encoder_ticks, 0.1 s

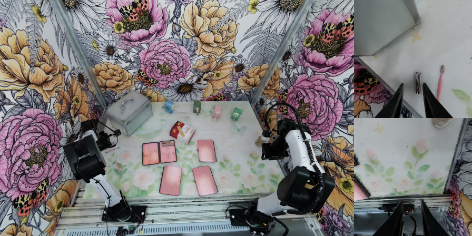R joints -20 88 78 -81 0 -21, 242 -394 154, -1 0 -100, 0 -100 0, 33. L joints 33 109 68 -29 18 90, 373 485 32, 45 -8 -89, -79 -51 -35, 36. Camera -130 66 885, 64 0 -76, 3 -100 2
1821,3044,2941,1130,2048,1807,33,2422,3285,2825,1720,2256,3070,36

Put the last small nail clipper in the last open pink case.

1821,3044,2941,1130,2048,1807,32,2426,3312,2815,1730,2273,3075,30
